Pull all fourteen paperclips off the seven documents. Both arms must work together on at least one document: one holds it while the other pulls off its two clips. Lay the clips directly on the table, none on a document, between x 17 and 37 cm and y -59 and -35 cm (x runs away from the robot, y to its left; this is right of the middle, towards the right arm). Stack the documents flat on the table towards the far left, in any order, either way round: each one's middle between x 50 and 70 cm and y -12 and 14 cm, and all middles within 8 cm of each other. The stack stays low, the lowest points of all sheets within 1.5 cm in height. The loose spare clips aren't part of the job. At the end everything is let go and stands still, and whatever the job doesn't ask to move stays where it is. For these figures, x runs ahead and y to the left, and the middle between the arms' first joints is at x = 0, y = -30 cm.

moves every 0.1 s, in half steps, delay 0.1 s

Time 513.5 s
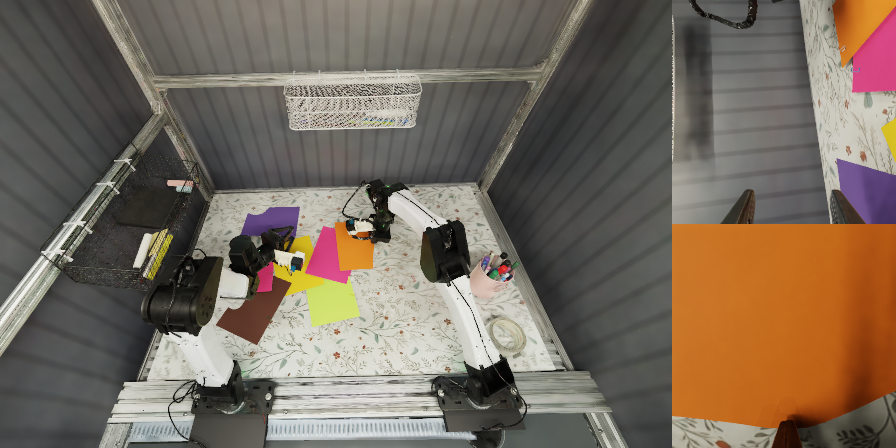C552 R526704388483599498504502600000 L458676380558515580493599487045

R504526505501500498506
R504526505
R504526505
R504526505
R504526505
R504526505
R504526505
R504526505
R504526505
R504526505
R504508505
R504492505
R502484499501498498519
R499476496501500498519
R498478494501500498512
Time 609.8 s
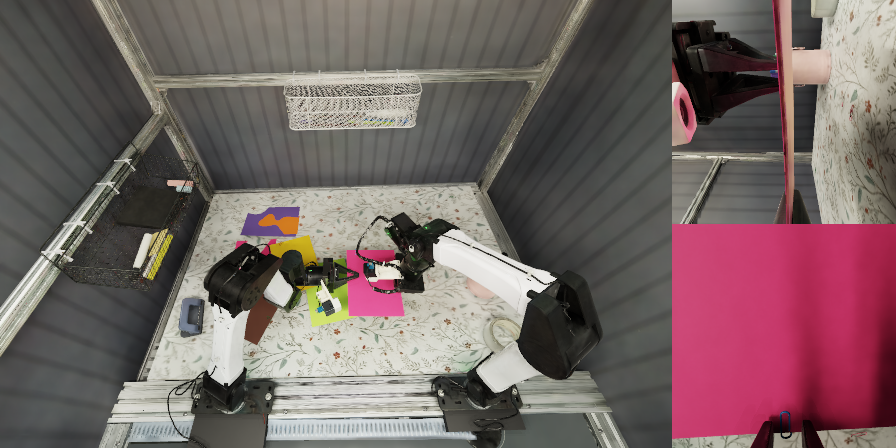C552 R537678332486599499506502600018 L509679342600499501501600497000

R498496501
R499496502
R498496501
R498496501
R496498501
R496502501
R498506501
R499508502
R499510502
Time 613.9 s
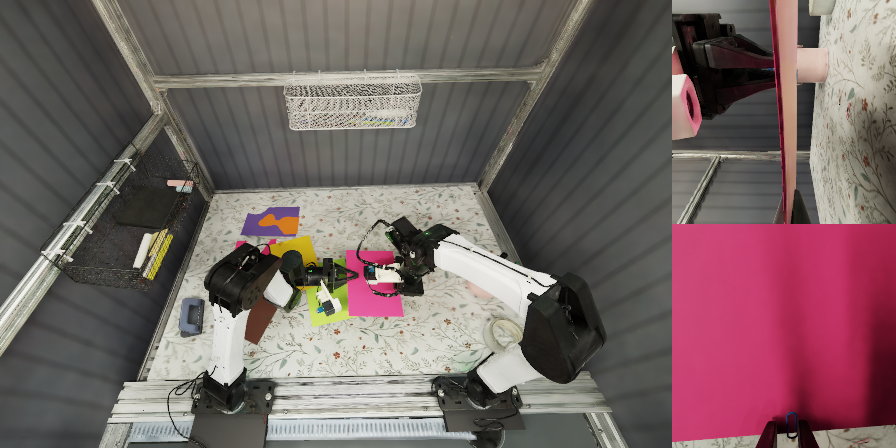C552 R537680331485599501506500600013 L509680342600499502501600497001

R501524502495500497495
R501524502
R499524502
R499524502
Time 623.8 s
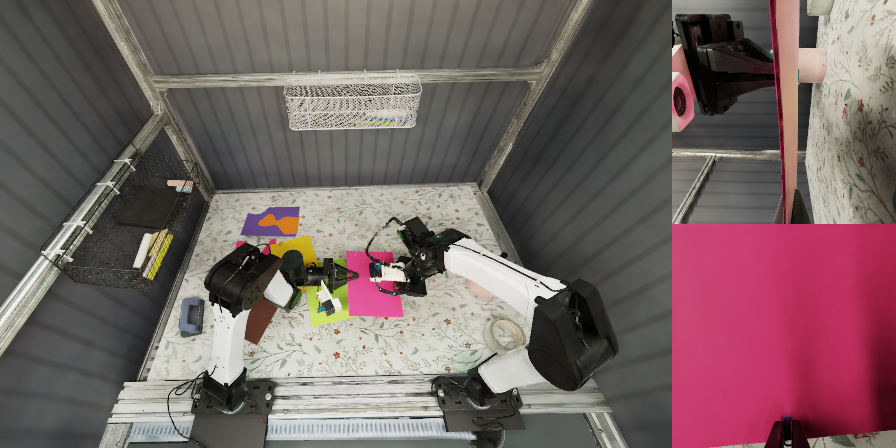C552 R536681332469595501506501600007 L509681342600500502500600494001

R501524496496500495500 L499494498
R501524496496500495500 L499494498
R501524496496500495500 L498494499
R501524496496500495500 L499494498
R501524496496500495500 L499494498
R501524496496500495495 L499494498505500496500
R501524496496500495495 L499492498505500496500
R501524496496500495495 L499492498507500496500
R501524496496500495506 L499492498508500498500
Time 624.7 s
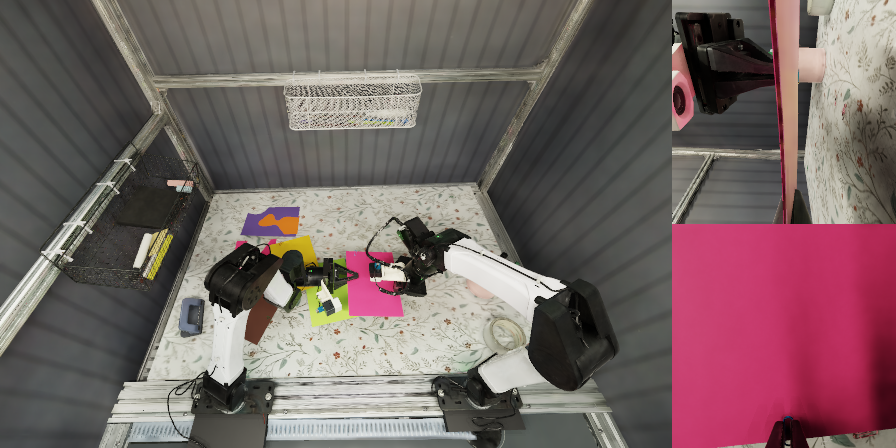C552 R536681332469595501506501600006 L509681342600500502500600493001

R501524496496500495500 L499492498510500497500
R505524495496500495500 L499492498510500497500
R509524493496500495500 L499492498510500497500
R515526494496500495500 L499492498510500497500
R521526494496500495500 L500490500510500497500
R519524493496500495500 L500490500509500495500
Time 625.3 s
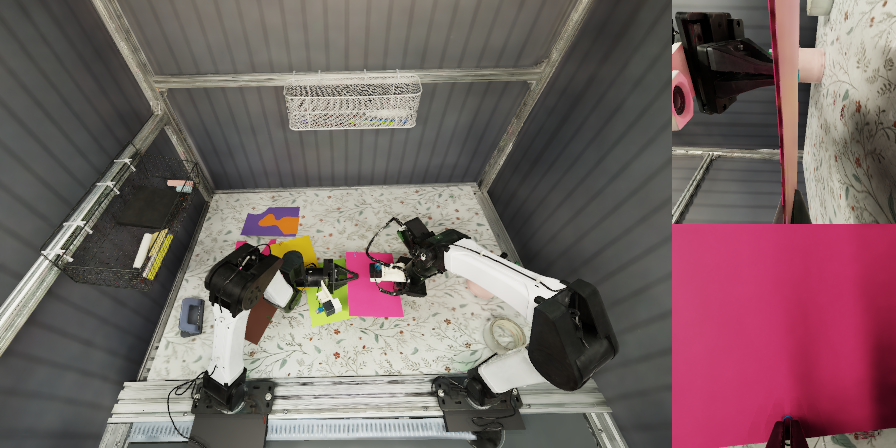C552 R536681332468595501506501600005 L509682342600501503500600493001

R523524492498498492500 L498490501509502495500
R527524493497500490500 L498488501507502496500
R527524493497500488500 L498488501507502496500
R529524492497500488500 L498488501507502496500
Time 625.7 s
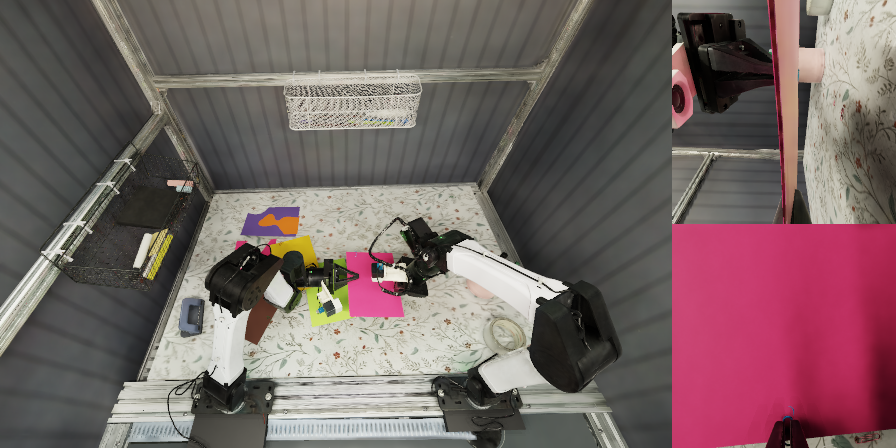C552 R536681332466594501505501600005 L509682342600501503500600493001

R531526493498500486500 L498490501507502496500
R531526493498500486500 L498490501507502496500
R531526493498500484500 L498490501507502496500
R531526493498502484500 L498490501507502496500
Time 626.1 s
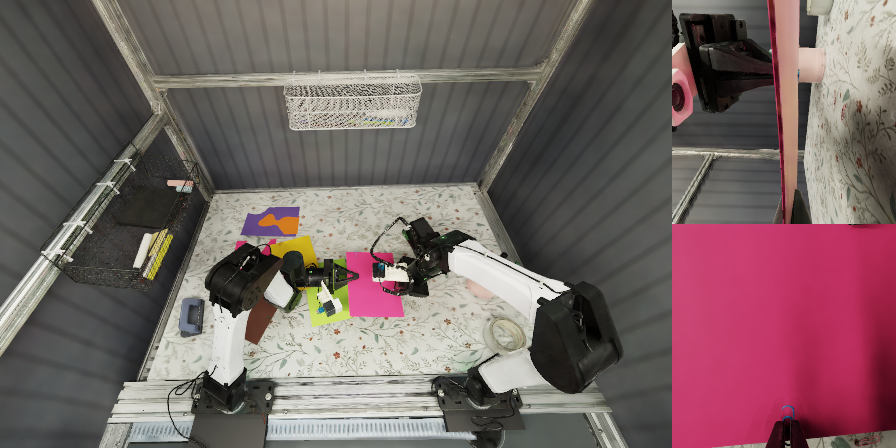C552 R536681332464593501504501600005 L509681342600500503500600493001

R531526493497502482500 L498490501507502496500
R531526493497502482500 L500490500507502496500
R531526493497502482500 L499490498507502496500
R531526493497502482500 L501490498507502496500
R531526493497502482500 L499490498507502496500
R531526493497502482500 L499490498507502496500
R531526493497502482500 L499490498507500496500
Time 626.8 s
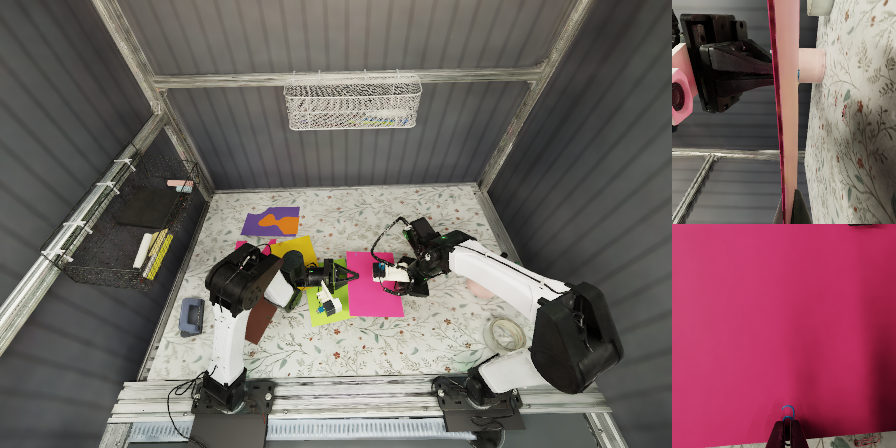C552 R536681332463593501504501600005 L510681342600500502500600494001

R531526493497502482500 L499490498507500496500
R531526493497502482500 L499490498507500496500
R531526493497502482500 L499490498508500498500
R500500500500500500500 L499490498508500498500
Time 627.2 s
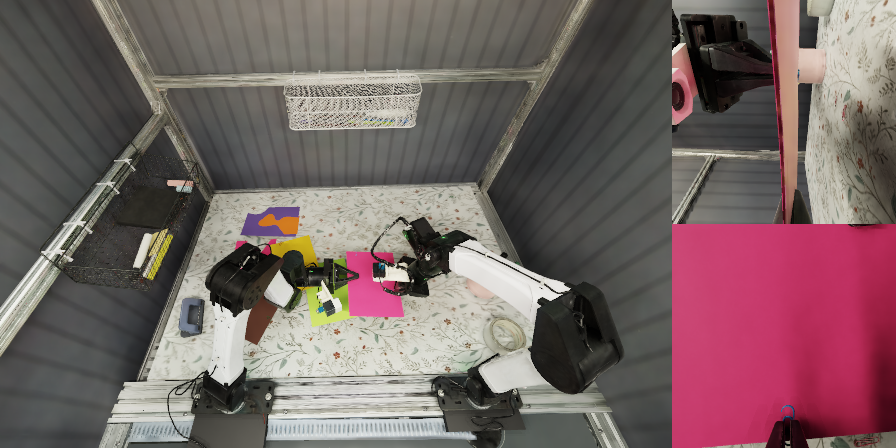C552 R536681332463593501504501600005 L510681342600500502500600494001

L499490498508500498500
L500490500506500498500
R507504502 L500492500
R507506502 L501494502
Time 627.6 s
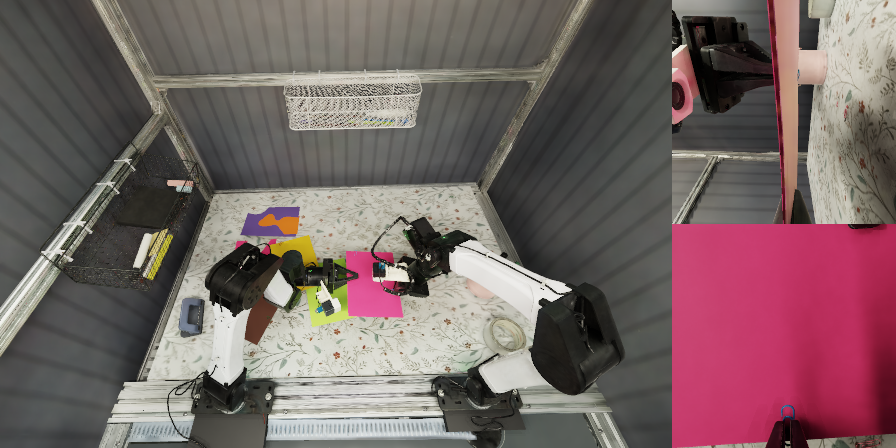C552 R536681332462592500504502600005 L509681342600500501501600495001

R507506502 L501494502
R507506502500500494500 L501494502
R507506502 L501494502
R507506502 L501494502
R507508502 L501496502
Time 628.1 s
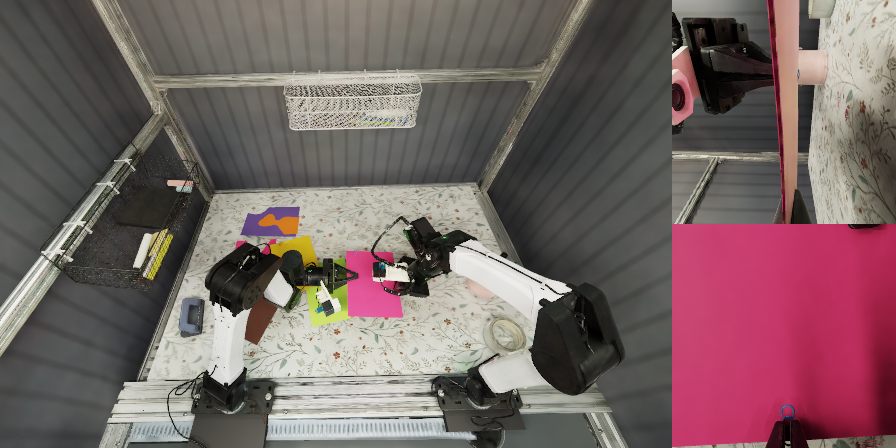C552 R536680332462592500504502600005 L509681342600499501501600496001

R507508502 L501496502
R507508502 L501496502
R507506502501500489500 L501496502
R507502502500502485500
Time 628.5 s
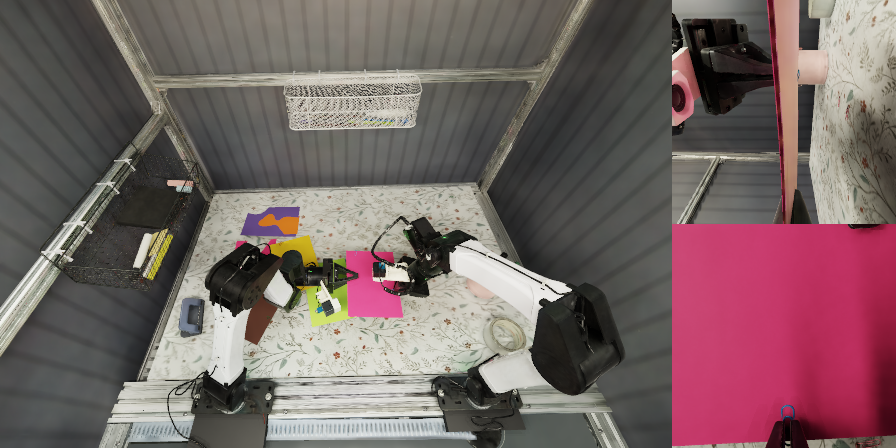C552 R536680332462592500504502600005 L509680342600499501501600497001

R509502504500502479500
R509502504499502475500
R511506501499502473500 L500508500
R511508501498502471500 L500512500
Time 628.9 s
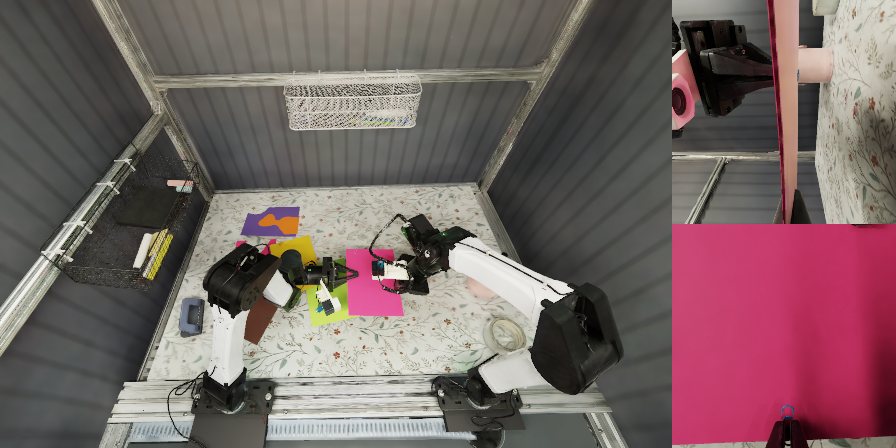C552 R536678332466594500503501600005 L509678342600498502502600499001

R511510501498502478500 L500514500494498502500
R511512501499504482500 L500516500492498502500
R510514499498504486500 L500516500492498502500
R509512502501504487500 L500516500492500502500
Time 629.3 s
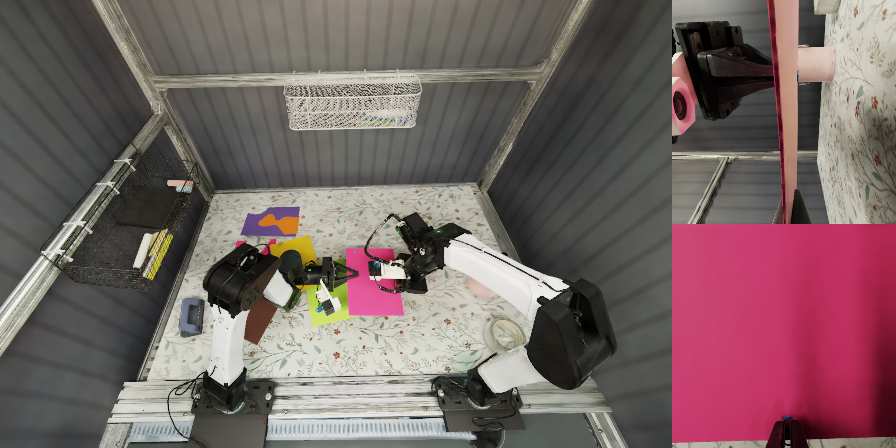C552 R536678332471596500503501600005 L509678342600497502503600500001

R509512502499502488500 L500514500492500502500
R507512502499502490500 L500514500494500502500
R507512502499502490500 L500514500495500504500
R506512500500502492500 L500514500
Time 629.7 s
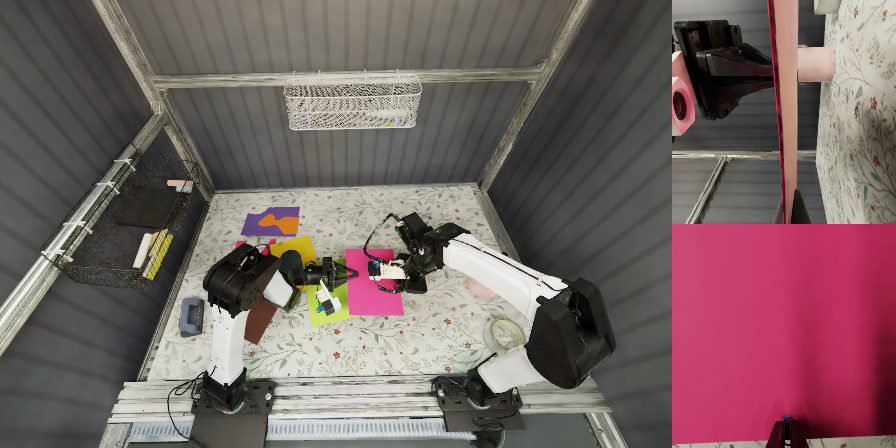C552 R536678332472596500504501600005 L509678342600498502502600499001

R506512500500502492500 L500512500
R506512500500502492500 L500512500
R506510500500502494500 L500510500
R507508502 L500510500
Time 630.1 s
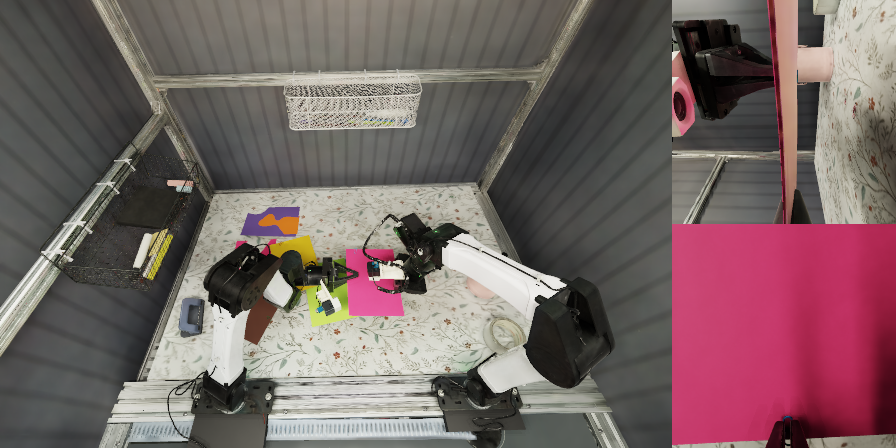C552 R536678332474596500504501600005 L509679342600498502502600498001

R507506502 L500508500
R506506500 L500506500
R506506500 L500506500
R506504500 L500504500
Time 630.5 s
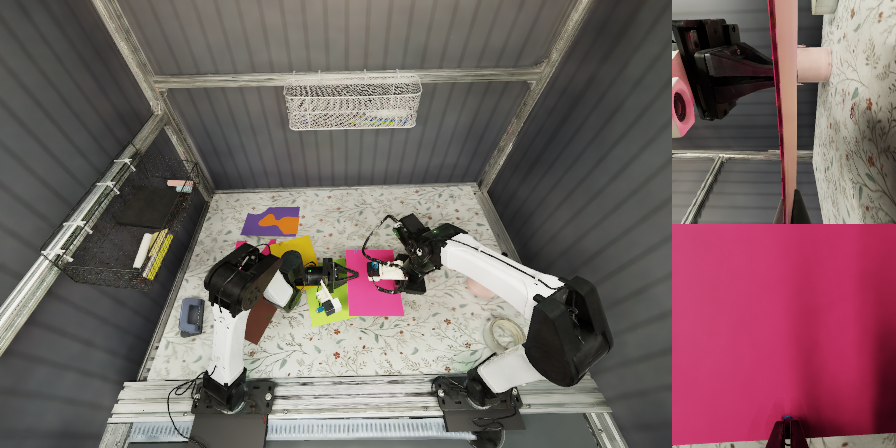C552 R536679332475597500504501600005 L509679342600498502502600498001

R506504500
R504502501
R504502501
R504500501
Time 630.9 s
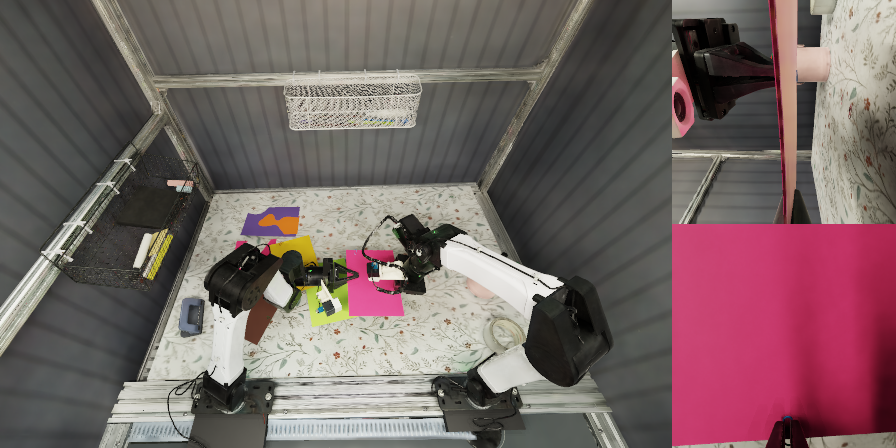C552 R536679332475597500504501600005 L509680342600499502501600497001

R504500501
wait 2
R510500499498500494500
R519502501500500492500
R529502500499500490500
R537502500499500488500
R549504499499500488500
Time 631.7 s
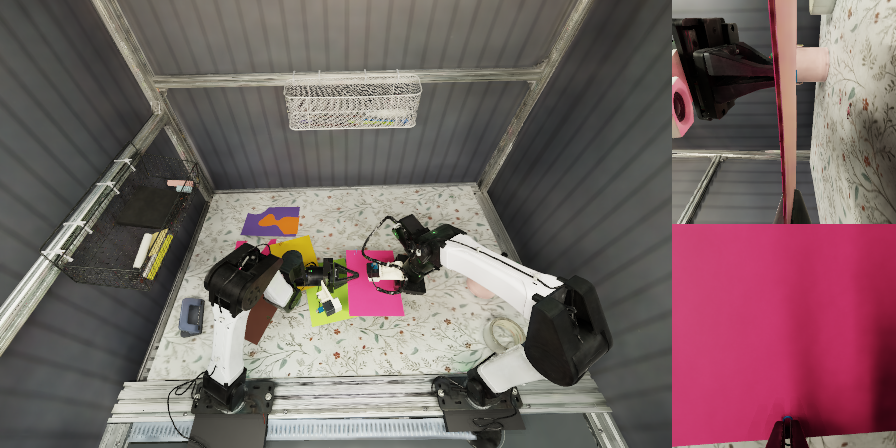C552 R536680332475597500504501600005 L509680342600499502501600497001

R563504495499500488500
R579506493499500488500
R591506492499500488500 L496498495
R576510490498510494506 L498496499
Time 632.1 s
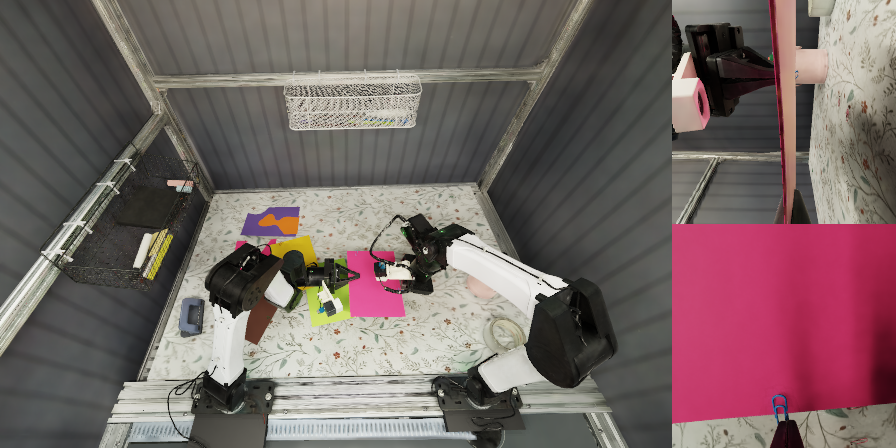C552 R545682333481598501507501600001 L510680341600499500501600498001

R544502494502516506500 L496508509496494501500
R531502500506530513500 L497514513491492505500
R500500500500500500500 L497516513491490505500
R500500500500500500500 L499516511491492505500
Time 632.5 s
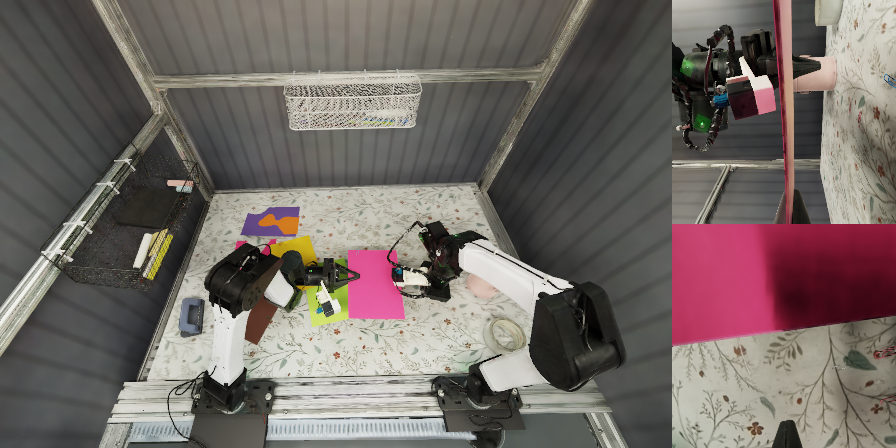C552 R558688331490599498518504598000 L510678340600497498503600501000

R486492504501494504500 L498514509493494504500
R486484504503498510500 L499512504495496504500
R480482503504498514500 L499508502
R478482502502498514500 L500506500
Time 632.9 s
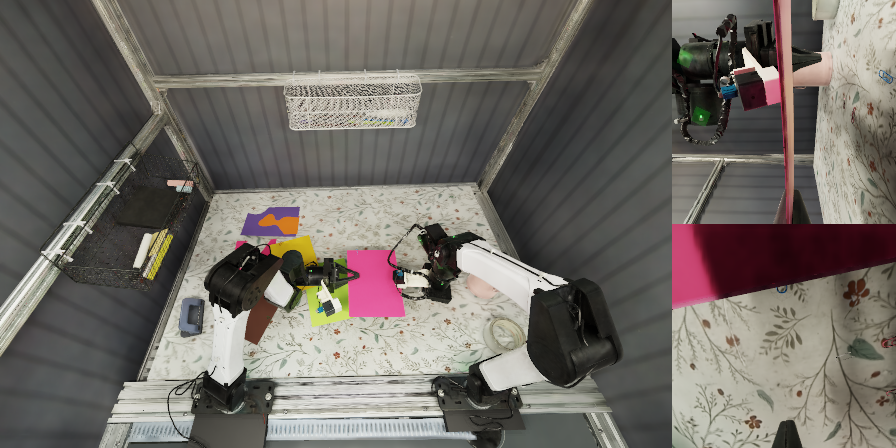C552 R559690330495600497517504598000 L510679342600498500502600498000

R478482502502498516500
R476482502502498516500
R476482502502498516500
R478482502502498514500
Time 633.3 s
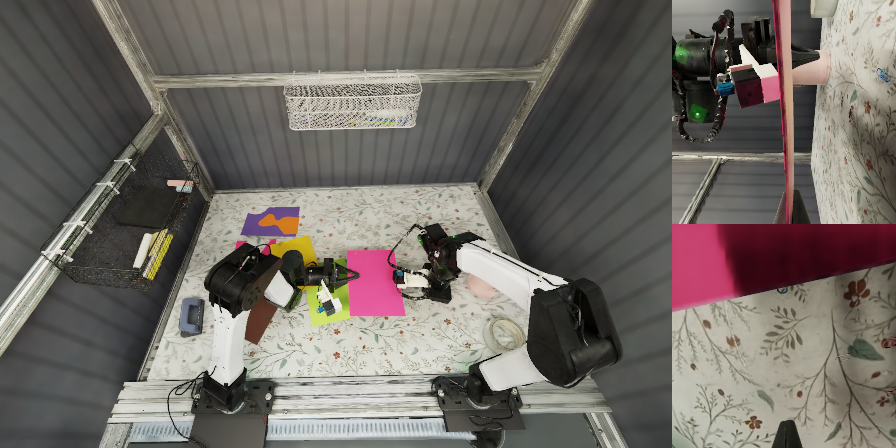C552 R559690330494600497517504598000 L510680342600499501501600497000

R483482505503498512500
R489486505502498508500
R495490504
hold
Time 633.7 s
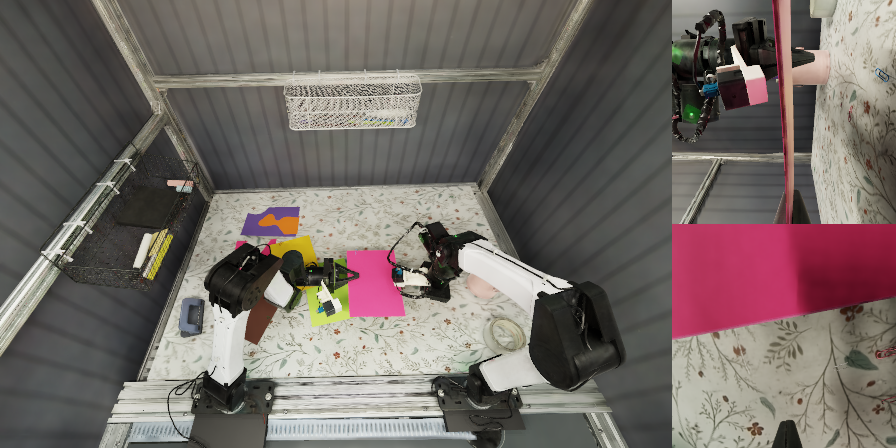C552 R557688331489599498516504599000 L510680342600499501501600497000

hold
hold
hold
hold
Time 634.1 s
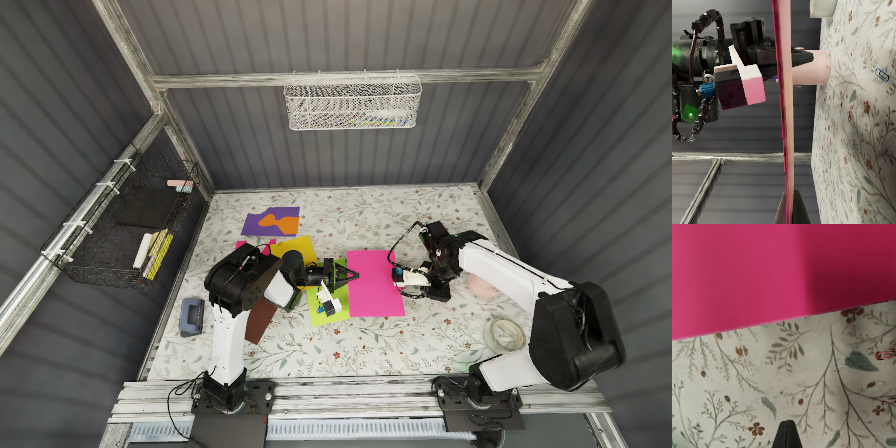C552 R556687331488599497516505599000 L510680342600499501501600497000

hold
R498492509502512499514
R495484514504524499506
R492474523504538501500
R490470525504548501500
R491468527504556501506
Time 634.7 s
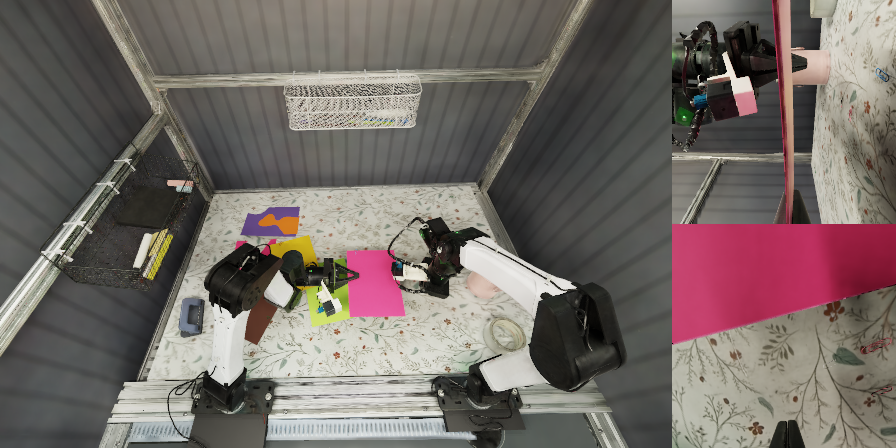C552 R556684333487599500526503597002 L510680342600499501501600498000

R490470525504558499506
R490470525504560499506
R488470526504560499500
R491470527504560499505
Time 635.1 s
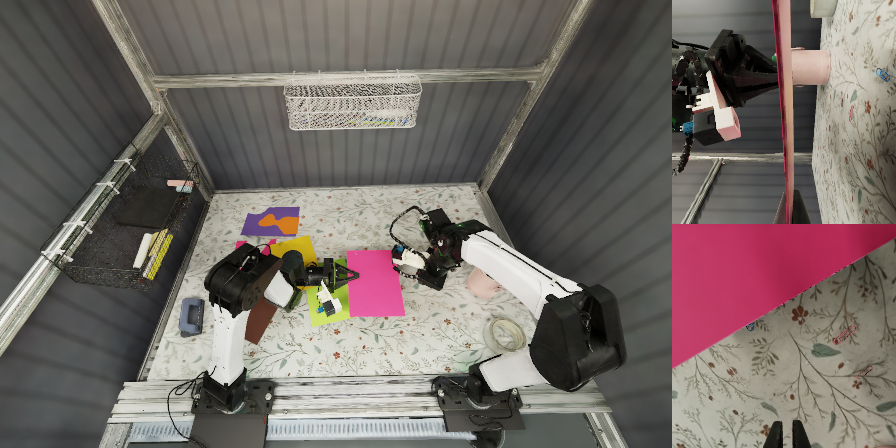C552 R554679338486599507550501587009 L510680342600499501501600498000

R491470527504560499500
R491472527504560499505
R490474530501560498500
R484480531501560498505
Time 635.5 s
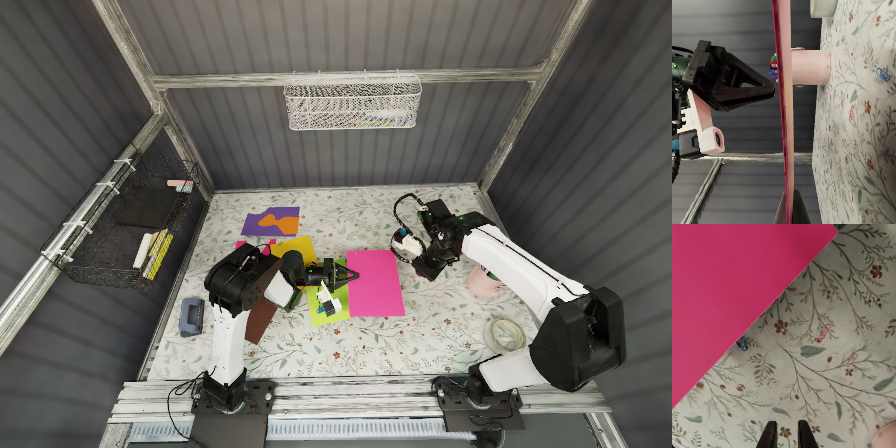C552 R552672342487598513571500570015 L510680342600499501501600498000

R480484532501562498500
R461496533501562498500
R444500538501562498500
R429508542503560497500
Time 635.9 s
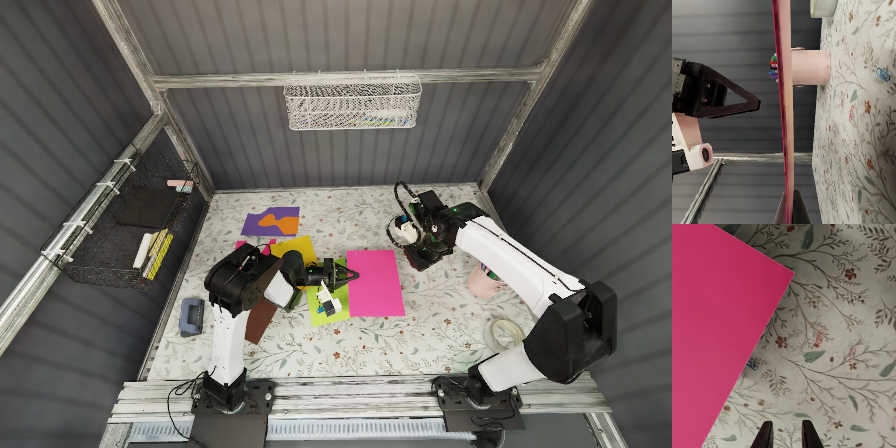C552 R547667347489598517587501549018 L510680342600499501501600498000

R423512544503558497500
R439514535503550497500
R440514537505550496500
R436514538505552496500
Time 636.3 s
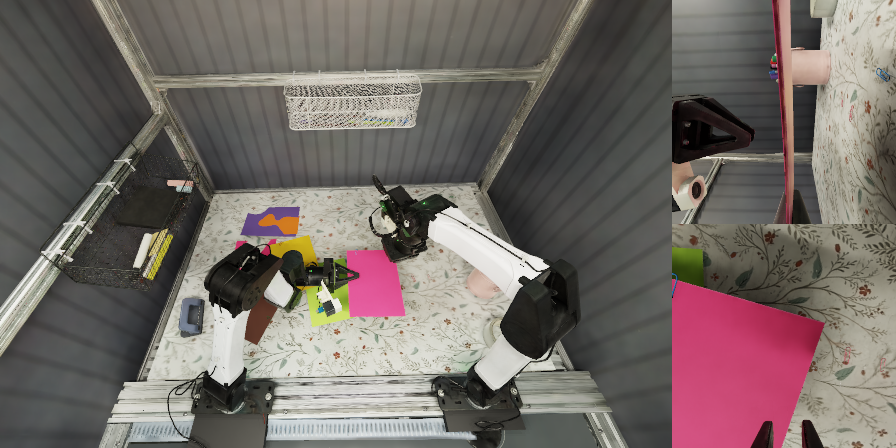C552 R535667352492598519596502529018 L510680342600499501501600498000

R441514535507546496500
R435518536507546496500
R437518536507548494500
R441516535507544494500
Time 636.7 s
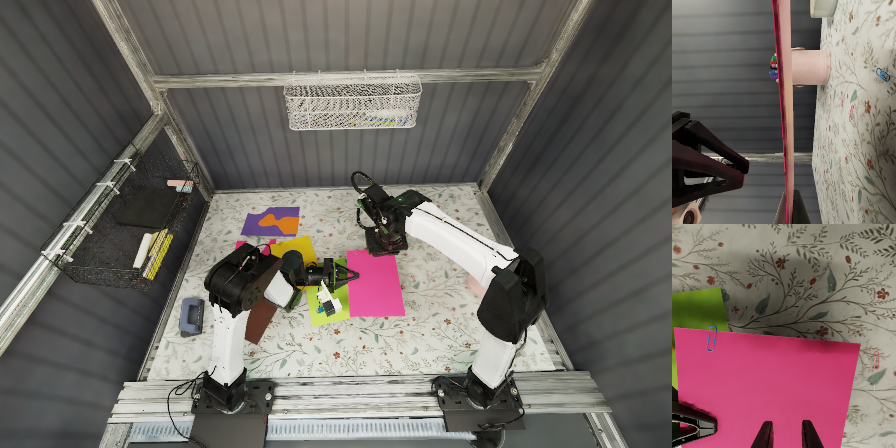C552 R524667356495598521600503509018 L510680342600499501501600498000

R446522529505540495500
R458526520504536493500
R462526519504532493500
R469528515504526491500
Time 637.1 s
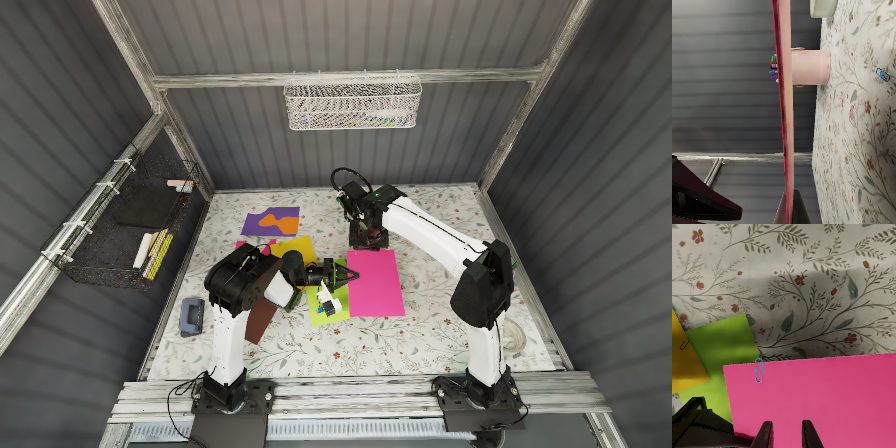C552 R514667360498597523600504493018 L510680342600499501501600498000

R474530511504518491500
R482530509504512491500
R484532509504508491500
R484530509504506491500
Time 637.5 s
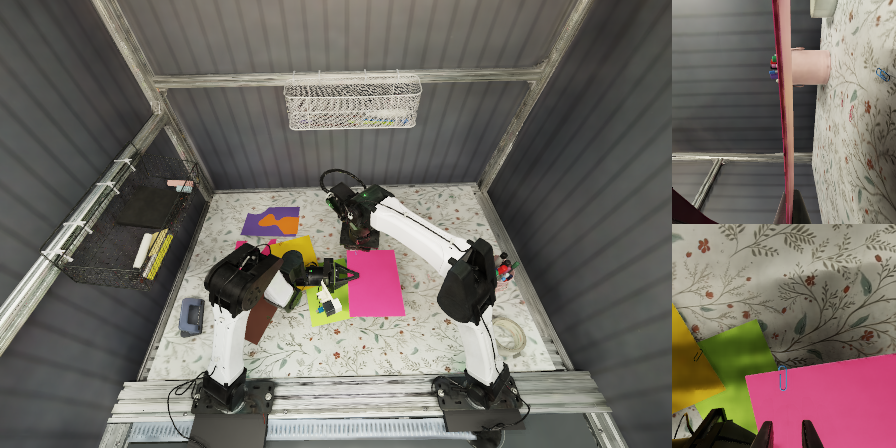C552 R510668361499597523599504486018 L510680342600499501501600498000

R482530509504504493500
R482532509504504493500
R482532509504504493500
R484528511506504492500
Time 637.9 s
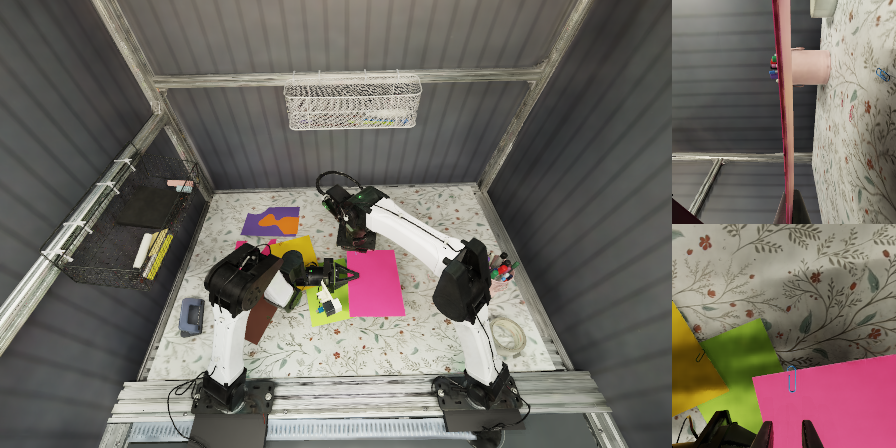C552 R508670361500597523599504485018 L510680342600499501501600498000

R490524509506504492500
R494522510506504492500
R495522512506502492500
R495522512506502492500
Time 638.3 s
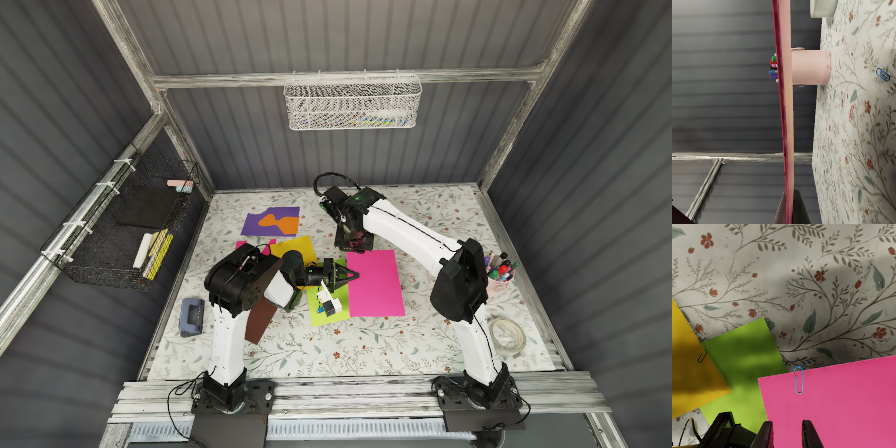C552 R507671361500597523599503485018 L510680342600499501501600498000

R495522512504502493500
R496518509504502493500
R498512507
R497502505
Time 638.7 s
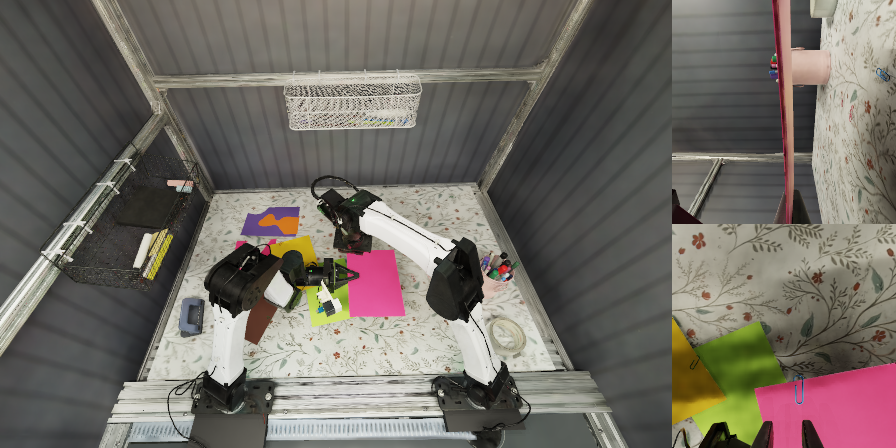C552 R507673361504597523599500484018 L510680342600499501501600498000

R497498505
hold
hold
hold
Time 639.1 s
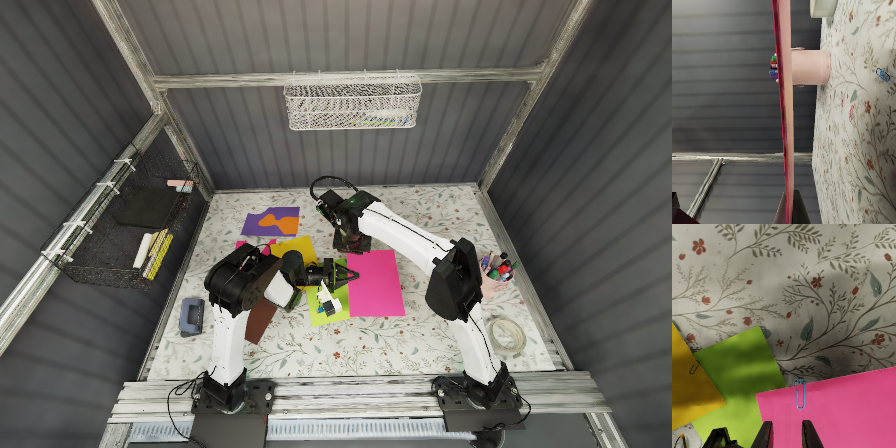C552 R506673362505597525599500484018 L510680342600499501501600498000

hold
R506508500495500504500
R511514501492500502500
R517520502488500503500
R520528499485498504500
R520526499484498502500
R513522494486496502500
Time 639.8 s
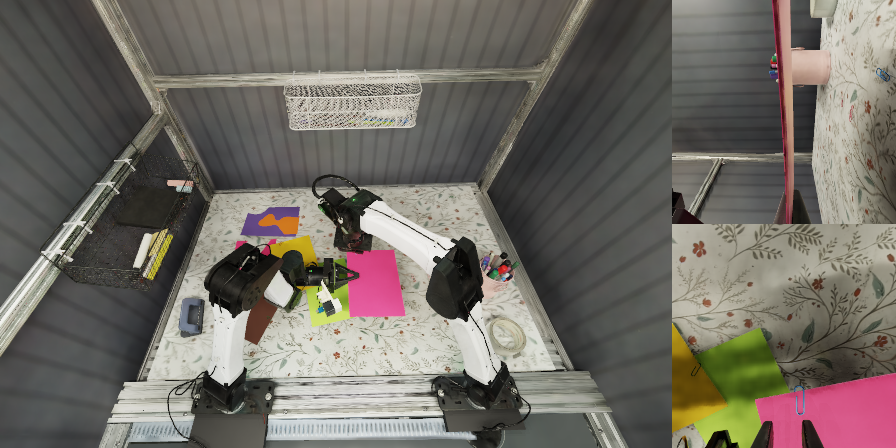C552 R507674363503597523599501483018 L510680342600499501501600498000

R506518490490496503500
R504518491492496502500
R506520490492496502500
R506518490492496502500
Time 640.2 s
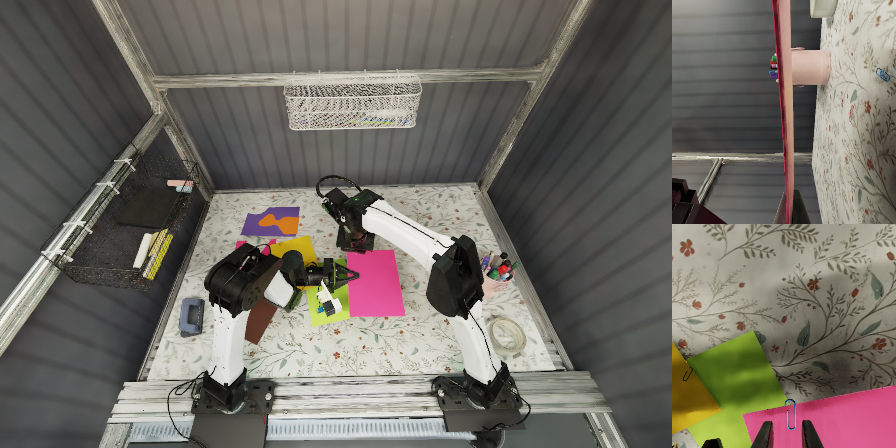C552 R508676364503598521598501483018 L510680342600499501501600498000

R504516491494496502500
R504514491494498502500
R504514493494498502500
R506514492494498502500
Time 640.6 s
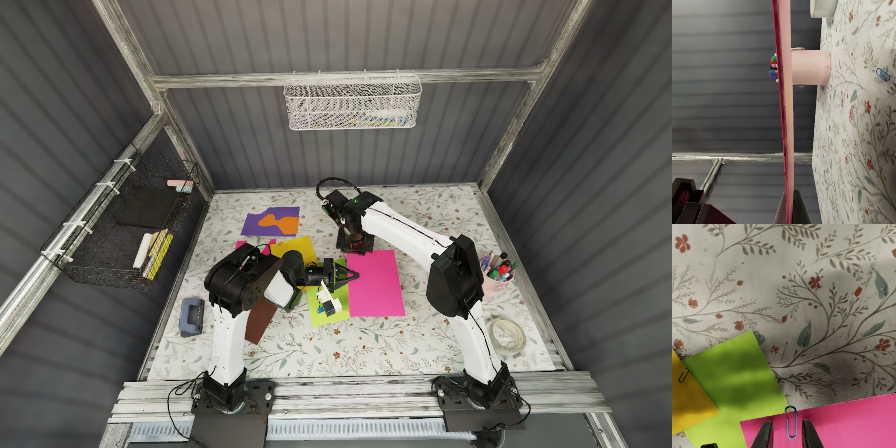C552 R508678364503598521599501483018 L510680342600499501501600498000

R506518492494498502500
R506520490494498502500
R508520492494498502500
R508520492494498500500 L501494502
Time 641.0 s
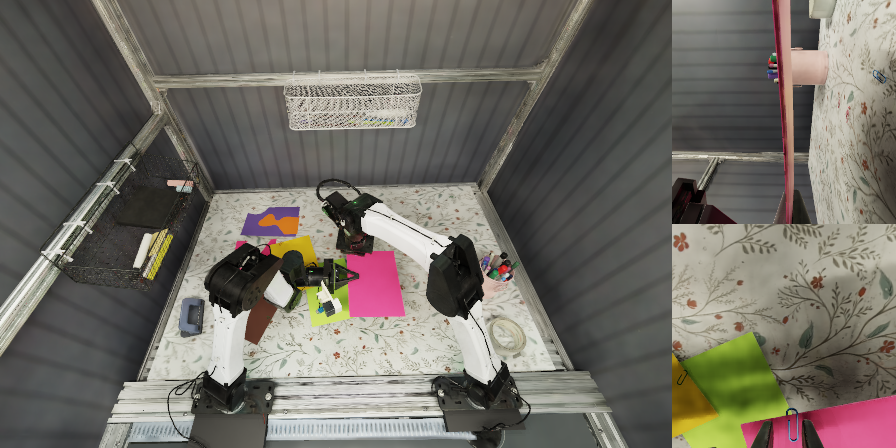C552 R508680364503598521599501483018 L510681342600500501500600495000

R508520492494498500500 L501492502505500496500
R508522492494498500500 L501490502507500496500
R508524492494498500500 L501490502507500496500
R508522492494498500500 L500486500507500496500
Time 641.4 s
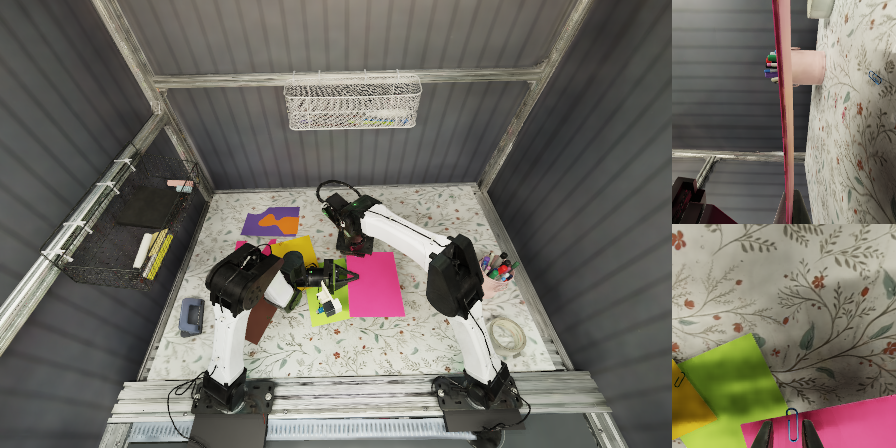C552 R508681364503598521599501483018 L510681342600500502500600494000

R508518492494498500500 L500484500509500495500
R510516491494498500500 L500484500510500497500
R510516491494498500500 L500484500510500497500
R509516489494498500500 L500486500510502497500
